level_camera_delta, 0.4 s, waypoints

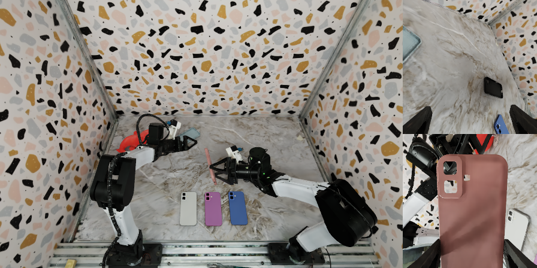R 60 718 404, -96 24 16, 25 97 3, 74. L -53 756 571, 80 43 43, 59 -71 -38, 93. Camera 893, 1 77 64, 100 -1 0

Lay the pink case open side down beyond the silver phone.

R479527510501505468493 L483537536503515528501
